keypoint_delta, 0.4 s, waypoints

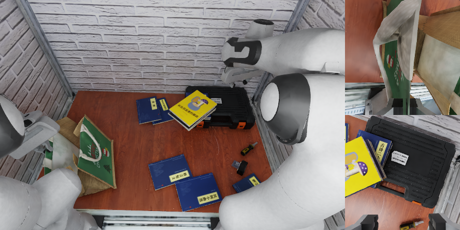R 322 589 673, -1 100 0, 94 0 34, 53. L -458 667 360, 54 80 -27, 83 -44 35, 3. Camera 891, 2 78 63, 100 -3 0

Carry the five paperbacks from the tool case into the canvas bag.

R500500500496499498504499501 L516494492496508500455517483
